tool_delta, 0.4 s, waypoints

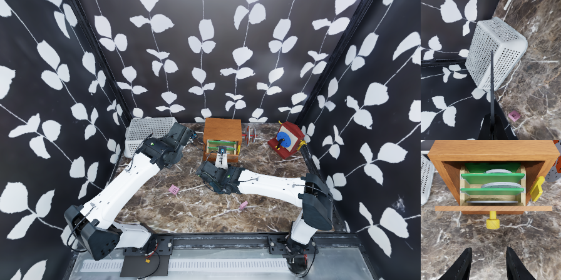R 54 678 414, 5 57 82, 100 2 -7, 41. L -170 558 438, -30 64 71, 46 75 -48, 3. Camera 856, 1 77 64, 100 -1 0

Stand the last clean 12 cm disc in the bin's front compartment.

R498504568499502498501 L500501501500500500497
